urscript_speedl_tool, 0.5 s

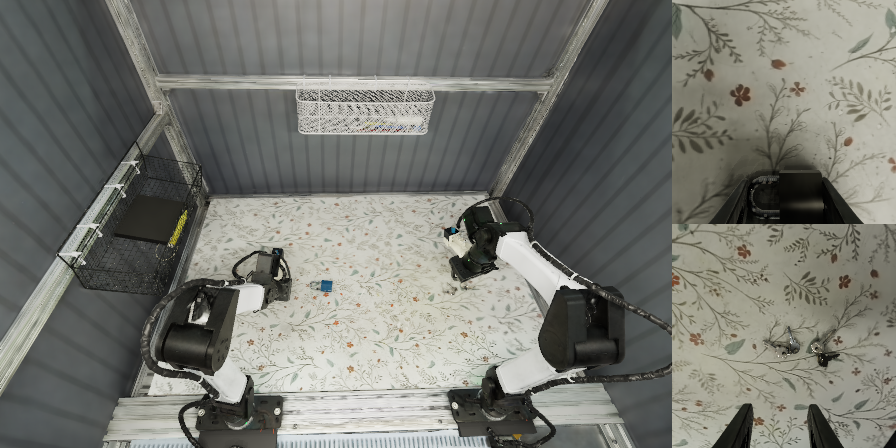R 363 770 472, 0 98 20, 93 -7 35, 39. L -171 876 490, 6 83 56, 99 0 -11, 51. Camera 890, 1 76 65, 100 -1 0

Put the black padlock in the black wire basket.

speedl(in_tool([0.000, 0.000, 0.000, 0.00, 0.00, 0.00]), a=5) # right
rq_move(147) # right
speedl(in_tool([0.088, -0.024, -0.160, 0.08, 0.03, -0.09]), a=5) # left
rq_move(227) # left
